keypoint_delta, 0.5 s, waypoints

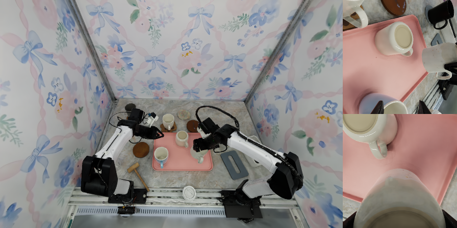R 185 758 368, -22 96 19, 95 16 27, 89. L -58 718 418, 73 66 17, 67 -65 -36, 36. Camera 902, 1 78 63, 100 -1 0

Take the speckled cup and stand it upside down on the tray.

R489544480579522515501484500 L520499448403597500380536530
